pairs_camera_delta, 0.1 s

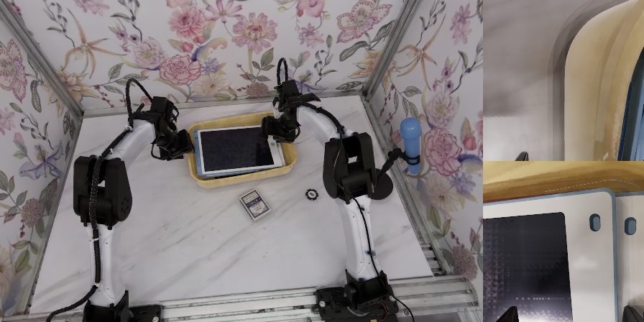R 96 -80 996, -36 31 88, 93 14 33, 63. L -183 -28 978, 35 30 89, 90 -36 -23, 46. Camera 847, -2 -55 -84

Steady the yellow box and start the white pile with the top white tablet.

R: position x=-23 y=+9 z=-13 rotation rx=-2.5 ry=-6.1 rz=+1.2 grip=+1 | L: position x=+31 y=-25 z=-30 rotation rx=+2.8 ry=+7.4 rz=-1.9 grip=+1
